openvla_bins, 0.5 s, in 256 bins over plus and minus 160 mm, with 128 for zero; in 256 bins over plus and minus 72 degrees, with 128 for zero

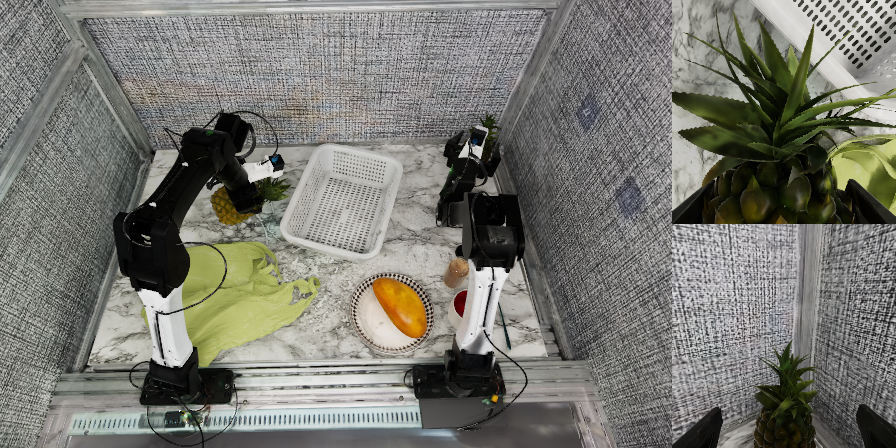R 380 -220 1046, 48 -79 37, 87 40 -28, 93. L -215 -71 990, 16 36 92, 45 80 -39, 87. Camera 961, -1 -55 -84

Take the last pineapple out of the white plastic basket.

128 128 128 128 128 128 255 34 125 163 121 102 84 175
